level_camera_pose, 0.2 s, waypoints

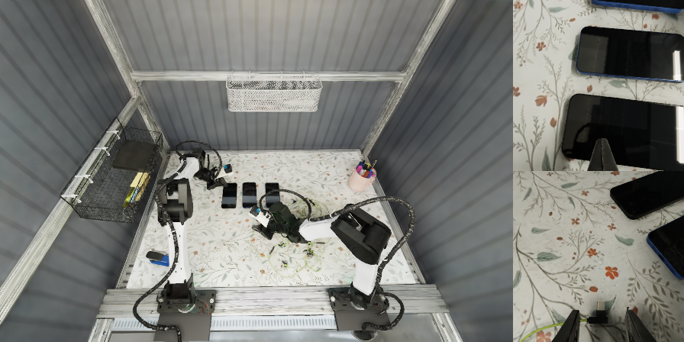R -5 858 399, -70 62 35, 43 -2 90, 40. L -159 839 598, 64 77 9, 13 0 -99, 0. Camera 894, 0 77 63, 100 1 0
R499715350430562535543498590040 L460710399564577509513500401000

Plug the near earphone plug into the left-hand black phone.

R499719349431564534544500590040 L460709400563577509514501401000
